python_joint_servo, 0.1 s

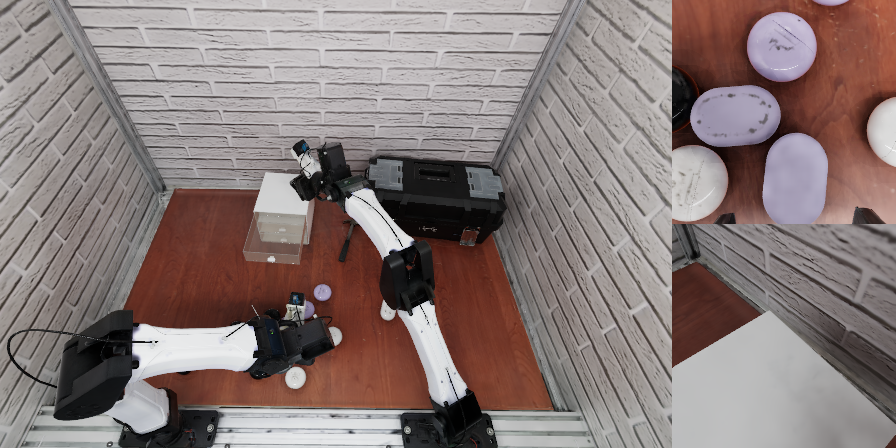R joints 27 145 144 -28 -17 -10, 595 51 207, 61 63 -49, 72 -70 0, 44. L joints -69 91 54 -39 -27 -59, 178 37 74, 49 -6 -87, -12 -99 0, 52. Camera -116 -48 884, 63 -1 -78, 1 -100 1
right.servo_j([0.469, 2.538, 2.510, -0.495, -0.289, -0.171])
right.gripper.move(0.044)
left.servo_j([-1.207, 1.582, 0.941, -0.674, -0.464, -1.031])
left.gripper.move(0.052)

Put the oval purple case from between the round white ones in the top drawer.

left.servo_j([-1.204, 1.601, 0.926, -0.636, -0.471, -1.025])
left.gripper.move(0.057)
